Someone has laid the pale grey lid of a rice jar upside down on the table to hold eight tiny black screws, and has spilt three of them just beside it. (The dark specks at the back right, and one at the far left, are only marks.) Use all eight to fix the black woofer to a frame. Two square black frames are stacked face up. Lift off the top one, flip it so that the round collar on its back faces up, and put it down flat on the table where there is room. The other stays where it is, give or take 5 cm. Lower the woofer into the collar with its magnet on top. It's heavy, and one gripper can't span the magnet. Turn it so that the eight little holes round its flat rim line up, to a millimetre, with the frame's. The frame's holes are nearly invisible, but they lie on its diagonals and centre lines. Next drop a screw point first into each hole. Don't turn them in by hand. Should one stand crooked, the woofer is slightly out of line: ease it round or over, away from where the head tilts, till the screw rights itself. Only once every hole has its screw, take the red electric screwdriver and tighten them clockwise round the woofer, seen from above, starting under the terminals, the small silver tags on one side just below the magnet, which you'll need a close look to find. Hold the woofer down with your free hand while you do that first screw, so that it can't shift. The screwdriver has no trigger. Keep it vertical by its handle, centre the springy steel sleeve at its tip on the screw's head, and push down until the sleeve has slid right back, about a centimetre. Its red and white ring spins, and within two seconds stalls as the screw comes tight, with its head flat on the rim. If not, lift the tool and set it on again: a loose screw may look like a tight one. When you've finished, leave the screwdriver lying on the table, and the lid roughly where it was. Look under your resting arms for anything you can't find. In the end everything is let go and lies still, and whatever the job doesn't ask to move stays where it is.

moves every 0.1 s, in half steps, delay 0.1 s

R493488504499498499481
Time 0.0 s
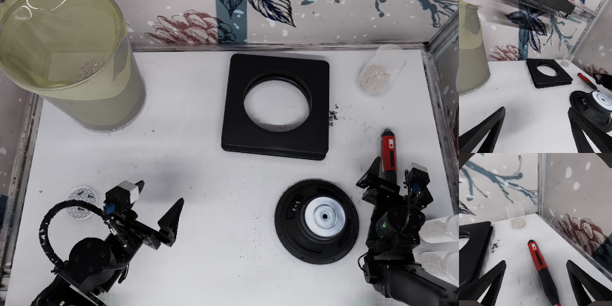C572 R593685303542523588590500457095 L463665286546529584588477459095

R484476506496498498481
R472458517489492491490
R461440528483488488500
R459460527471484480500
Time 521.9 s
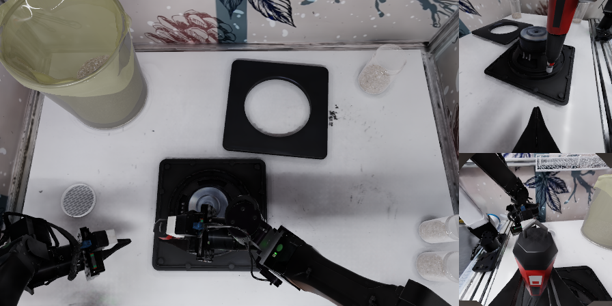C572 R463668265403522506507504600032 L440695263580551531538498407000

R501484501
R500478503
R497474503
R497472503
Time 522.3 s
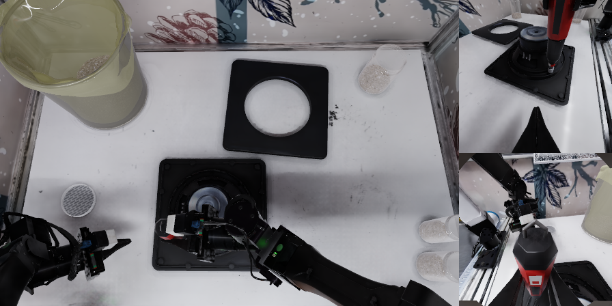C572 R463670265404526506508506600032 L440695263580551531538498407000

R497470503
R497472503
R499482501
R499494501
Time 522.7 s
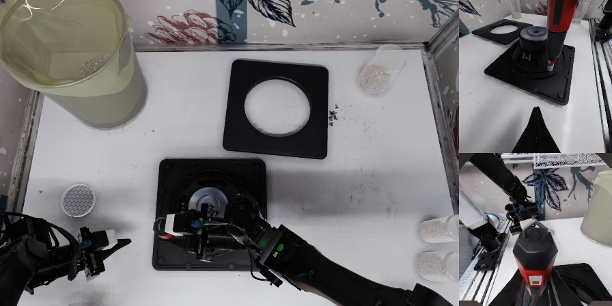C572 R463667265403524507508505600032 L440695263580551531538498407000

R500506500
R500506500
R500504500
R500504500
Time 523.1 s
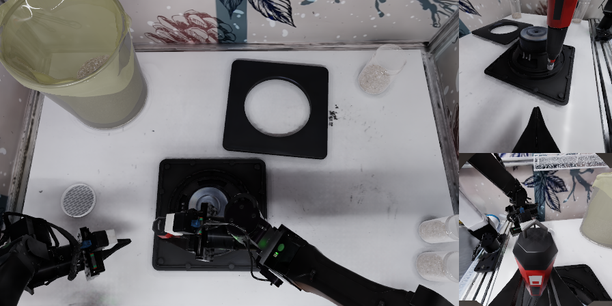C572 R463666266403524507508505600032 L440695263580551531538498407000

R500504500
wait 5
R503482503
R506462503
R511416512507506507490
R519372518514510515490
R531358528518518519490
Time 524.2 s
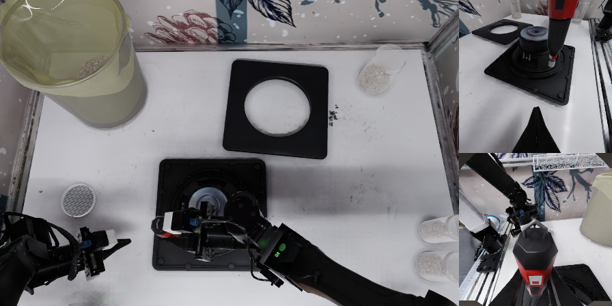C572 R464659266403523508509504599032 L440695263580551531538498407000

R542368537516522518490
R558424548510528507490
R567472558501530499490
R567502558497530494490
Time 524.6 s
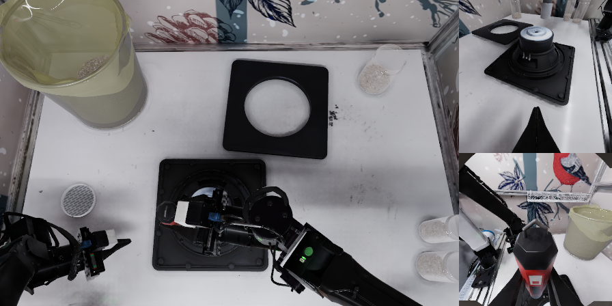C572 R470640271403512519519497598032 L440695263580551531538498407000

R571516557495530491490
R574524551495530491490
R576524550493530493490
R577522551493530493490
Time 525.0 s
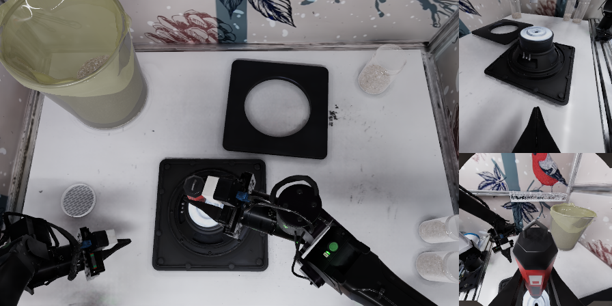C572 R483639282408514536536497593032 L440695263580551531538498407000

R577520551493530493490
R575522548495530494490
R575528548493530493490
R576532550492532491490
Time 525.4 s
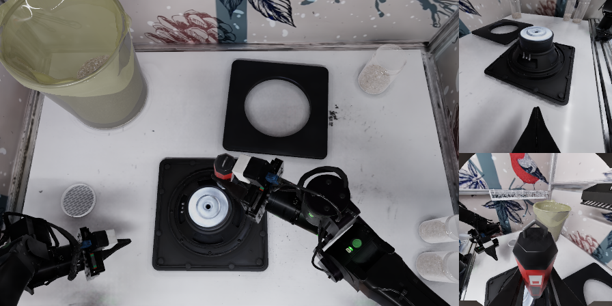C572 R493639290414515549549497587032 L440695263580551531538498407000

R575534548490530493490
R577536548489532491490
R576542547489530491490
R573542544489530491490
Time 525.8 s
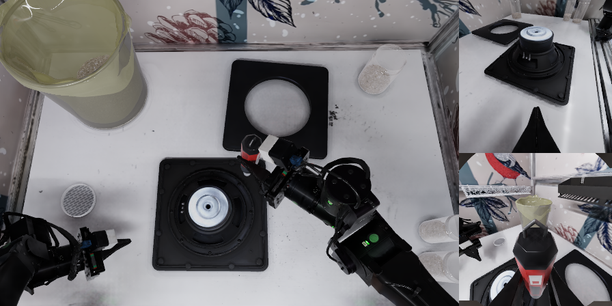C572 R505641299424519562563498578032 L440695263580551531538498407000

R573546544486530491490
R575550543486530491490
R576550544486530491490
R578560540482530489490
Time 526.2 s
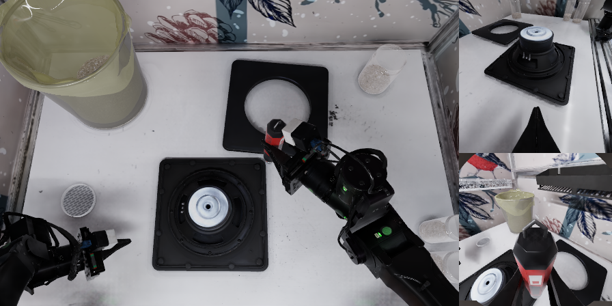C572 R516645307435525572574499567032 L440695263580551531538498407000

R577572533478528488490
R568576524475526488490
R569584510467524485490
R571590500460524483490
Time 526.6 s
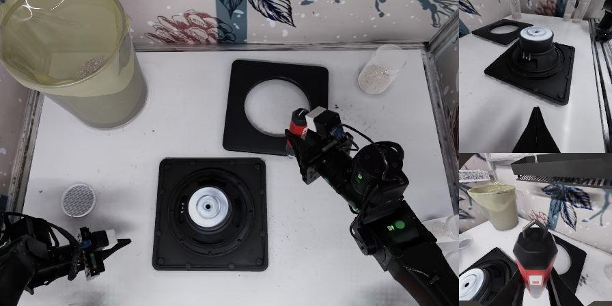C572 R529650313449533579584500554032 L440695263580551531538498407000

R555576495467516485490
R558564495464518484490
R562554497461518484490
R574552500457522483490
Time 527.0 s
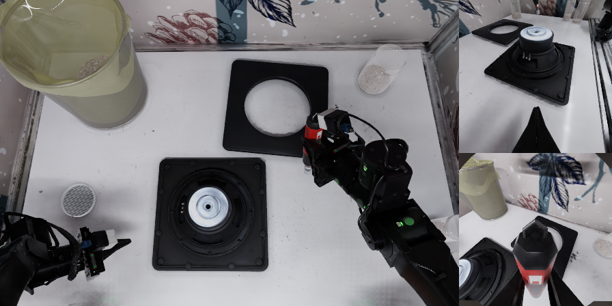C572 R538659313459549577589502546032 L440695263580551531538498407000

R581560499453524481490
R581572493448524480490
R580578489444522481490
R580578486443522482490
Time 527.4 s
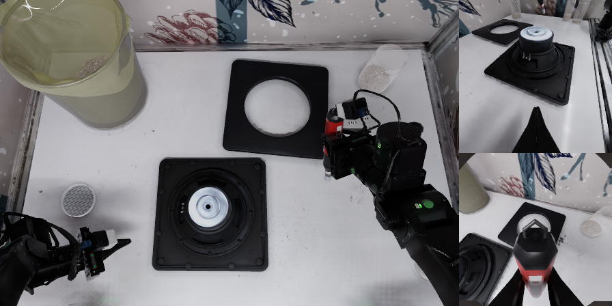C572 R550664315472565571594503533032 L440695263580551531538498407000

R581574485444520484490
R582572479444520484490
R580572478443518485490
R579572473441518486490
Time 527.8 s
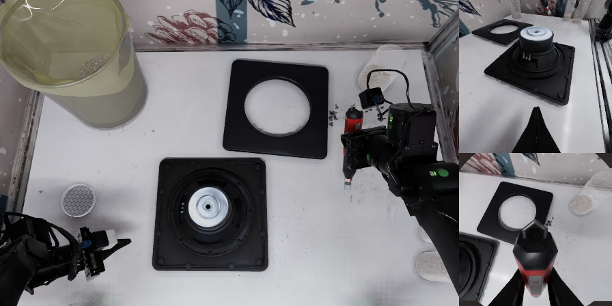C572 R563671316486581556598504520032 L440695263580551531538498407000

R578572472440516488490
R578572466438516489490
R578572463437516490490
R577570459434514493490
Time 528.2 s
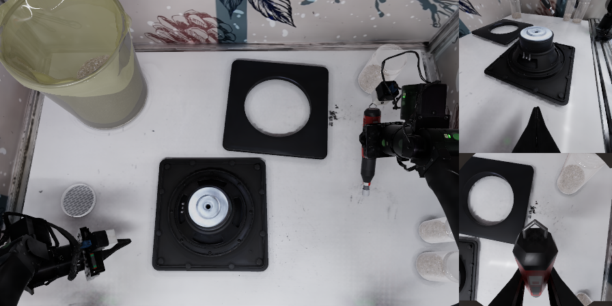C572 R577680318496594535600502505032 L440695263580551531538498407000

R575570455432514494490
R574568453431512496490
R571566450429512497490
R565568459432510500490
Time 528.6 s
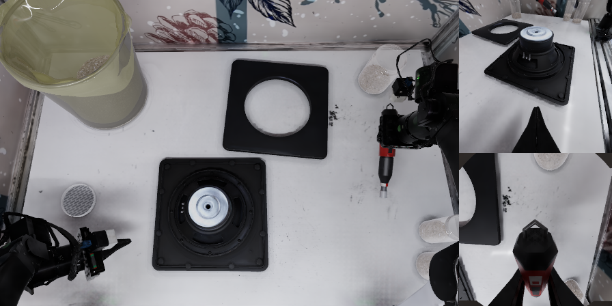C572 R589686320501599515600500496032 L440695263580551531538498407000

R559570467435508503490
R537556460445502505490
R516560455453498505490
R502558449459496505490
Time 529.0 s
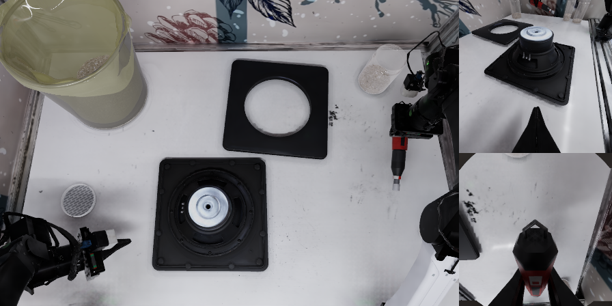C572 R601696325502600497599498488032 L440695263580551531538498407000

R499552455464496506490
R495554456470496506490
R492554450472496505490
R492550447474496505490
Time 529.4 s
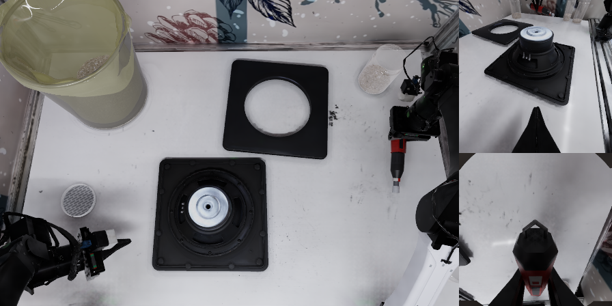C572 R601700325501600493599498488032 L440695263580551531538498407000

R492548447476496503490
R492540447477496505490
R491532449479496503490
R491524449481496504490
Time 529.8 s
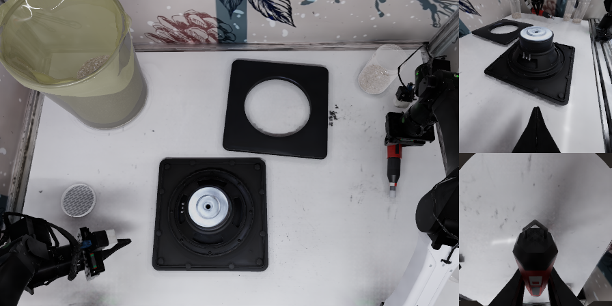C572 R601706323501599490599498488032 L440695263580551531538498407000

R491520446481494504490
R491514446483496502490
R492500453486496502490
R493490460487496501490
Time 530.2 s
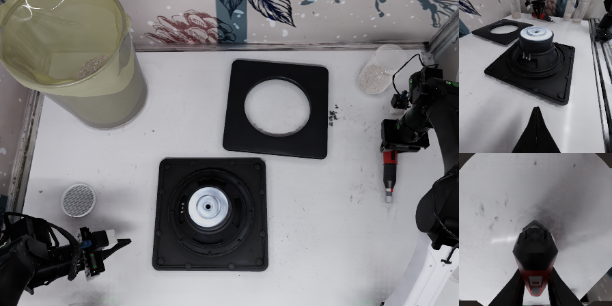C572 R600711320500599487599499489032 L440695263580551531538498407000

R494486464489496502490
R493488460486496502490
R493488457486496502490
R493490457486496502490
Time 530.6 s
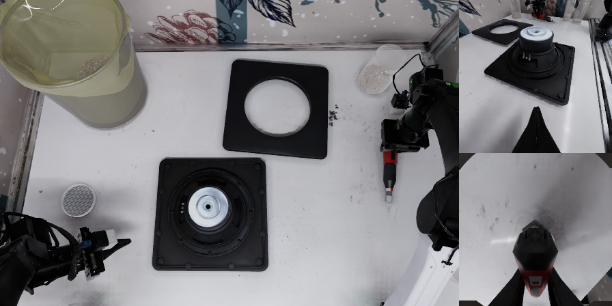C572 R600711321500599488599498489032 L440695263580551531538498407000

R493490460486496502490
R494492470487496501490
R495498477489498502490
R498500483491498502490
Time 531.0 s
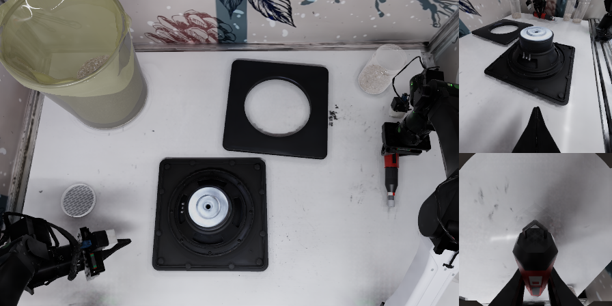C572 R600709317500599484600498490032 L440695263580551531538498407000

R499502490
R499502496
hold
hold
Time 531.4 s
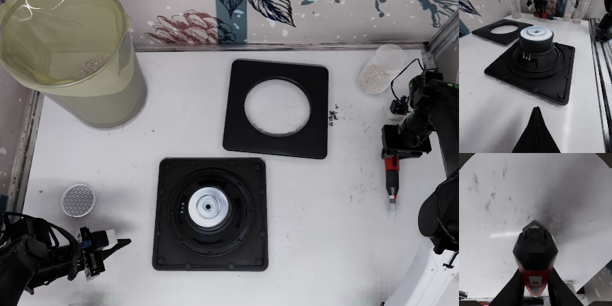C572 R599709316500598482600499491032 L440695263580551531538498407000

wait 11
R500508503
R500512503
R500518503
R500522503
R500526500
R499528499
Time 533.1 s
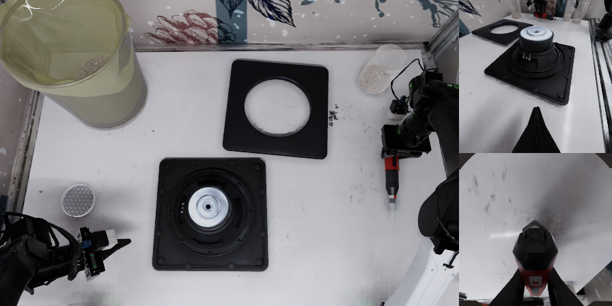C572 R599710316500599483600499491032 L440695263580551531538498407000

R500530500
R500530500
R501526501
R500524500
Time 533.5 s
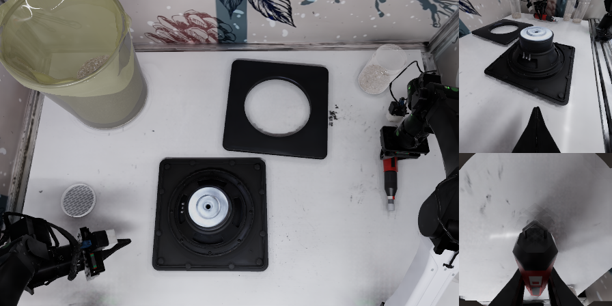C572 R599712316500599483600499491032 L440695263580551531538498407000

R500520500
R499520499
R499520499
R500520497
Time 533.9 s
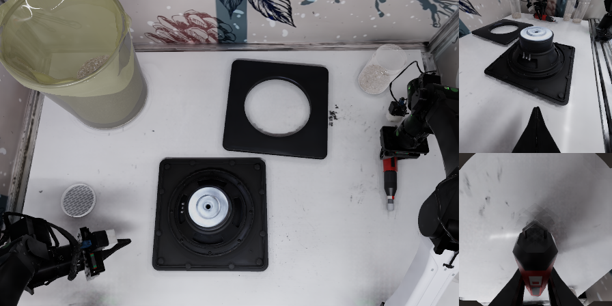C572 R599712316500599484600499491032 L440695263580551531538498407000

R500520497
R499518496
R499514496
R500500500500500500490
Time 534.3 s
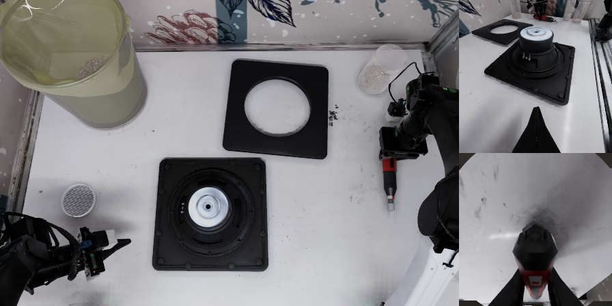C572 R599713316500599483600499491032 L440695263580551531538498407000

hold
R500498500
hold
R500498500500500500535
R500498500500500500535
R500498500500500500530
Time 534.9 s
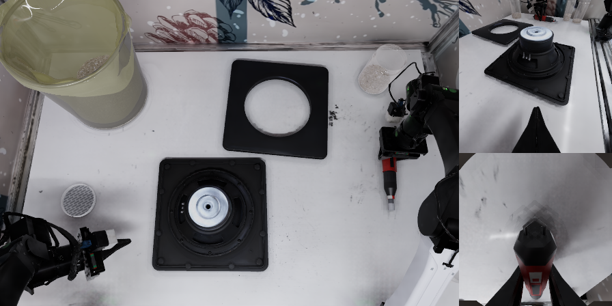C572 R599713316500599483600499491065 L440695263580551531538498407000

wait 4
R499498499
R497498494
R496486493
R496472493
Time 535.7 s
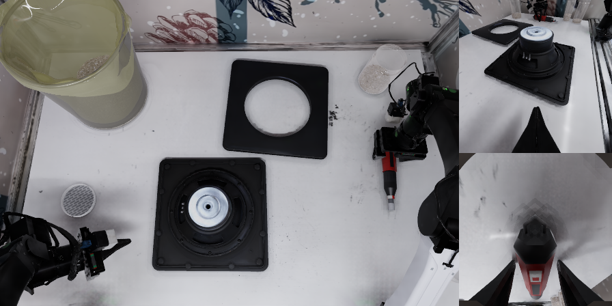C572 R599713315500598482600499491066 L440695263580551531538498407000

R497456500
R497444503
R497428506
R497418506507500499500
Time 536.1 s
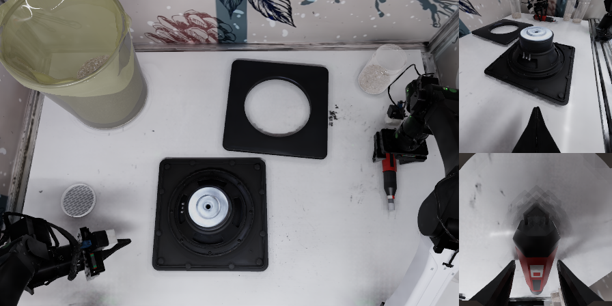C572 R599711314499598480600499491066 L440695263580551531538498407000

R499404520507500499500
R503392535507502499500
R503412533507500499500
R498462504
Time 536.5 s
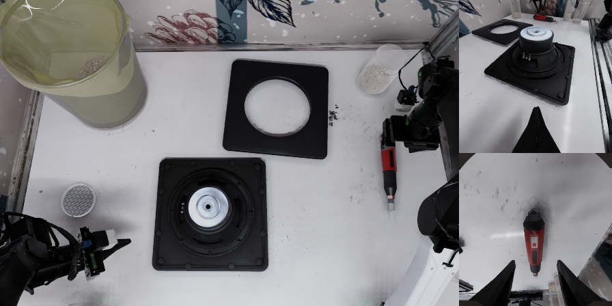C572 R601698320501599487600498491066 L440695263580551531538498407000

R491506473484500504500
R491514478486500502500
R495510488491500502500
R496506493
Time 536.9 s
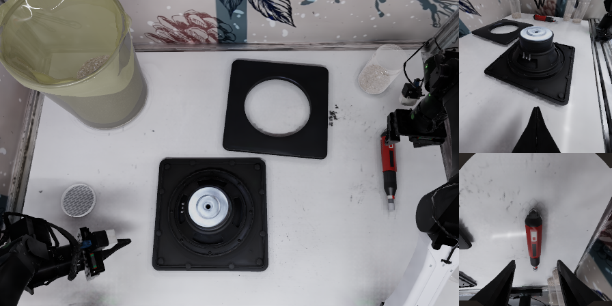C572 R600695319500599484600499491066 L440695263580551531538498407000

R497504497
hold
hold
R500498503
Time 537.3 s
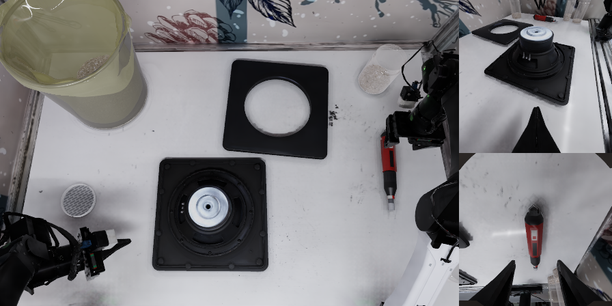C572 R600696318499598482600499491066 L440695263580551531538498407000

R500498503
R500498503
R500498503
R500498503
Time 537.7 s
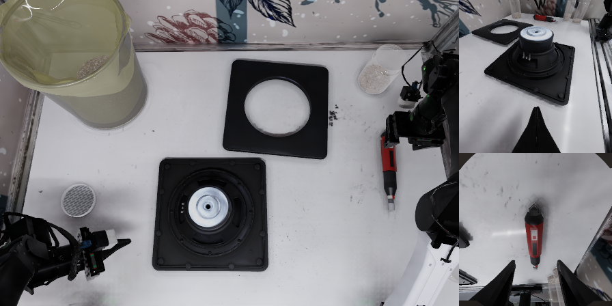C572 R600696318499598482600499491066 L440695263580551531538498407000

R500498503
R500498503
R500498503
R500498503
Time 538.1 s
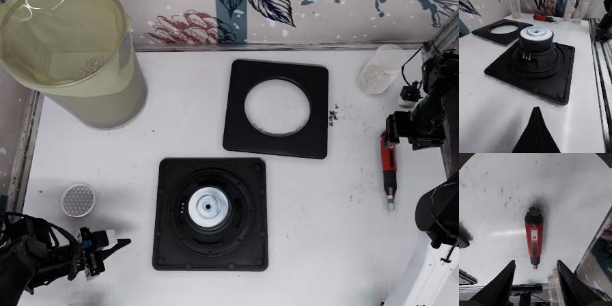C572 R600696318499598482600499491066 L440695263580551531538498407000

hold
hold
hold
hold
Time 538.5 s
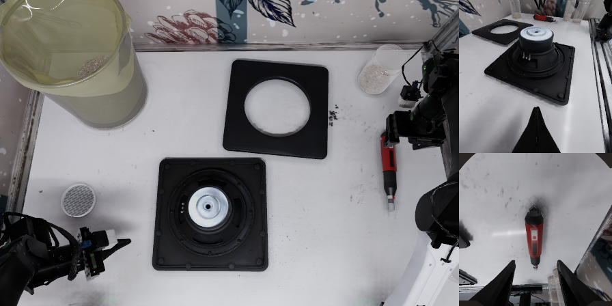C572 R600696319499598482600499491066 L440695263580551531538498407000

done
